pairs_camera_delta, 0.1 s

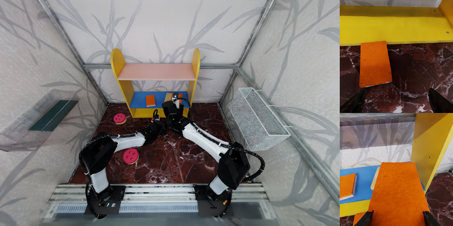R 36 -57 703, 14 -56 82, 99 14 -7, 56. L -82 106 848, 12 -22 97, 99 1 -12, 87. Camera 799, 0 -64 -77

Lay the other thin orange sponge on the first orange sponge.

R: position x=+5 y=+0 z=+0 rotation rx=-0.4 ry=+2.6 rz=-0.7 grip=-18 | L: position x=-36 y=+0 z=+9 rotation rx=+1.0 ry=-9.5 rz=-4.7 grip=+1
